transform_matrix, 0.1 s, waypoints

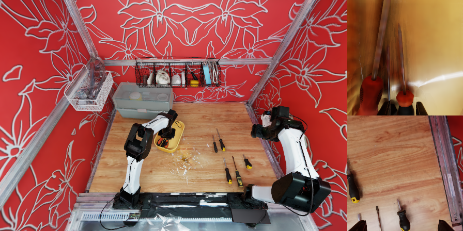R 292 -394 215, 41 -11 -91, -24 -97 1, 70. L 385 130 30, 10 2 -100, -18 -98 -4, 26. Camera -124 78 890, 64 1 -77, 0 -100 -1
right matrix: 0.881 -0.245 0.405 0.292 -0.220 -0.970 -0.108 -0.394 0.420 0.006 -0.908 0.215; gripper: 0.070
left matrix: 0.979 -0.182 0.095 0.385 -0.185 -0.983 0.020 0.130 0.090 -0.037 -0.995 0.030; gripper: 0.026

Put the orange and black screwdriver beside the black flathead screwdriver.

right matrix: 0.879 -0.244 0.410 0.292 -0.220 -0.970 -0.106 -0.394 0.424 0.003 -0.906 0.214
left matrix: 0.980 -0.187 0.075 0.386 -0.189 -0.982 0.018 0.128 0.070 -0.031 -0.997 0.009; gripper: 0.027
